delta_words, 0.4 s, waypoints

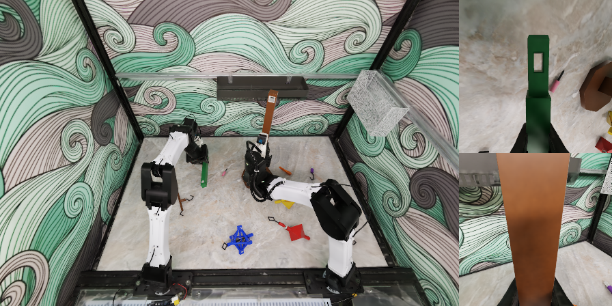R 146 636 599, 36 1 93, 93 0 -36, 28. L -111 773 611, 37 92 14, 92 -38 8, 20. Camera 876, 0 76 65, 100 -1 0

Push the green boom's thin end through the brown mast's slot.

R right 0 close 28 L right 27 up 41 near 10 tipaway 2 cw 2 tipright 8 close 20
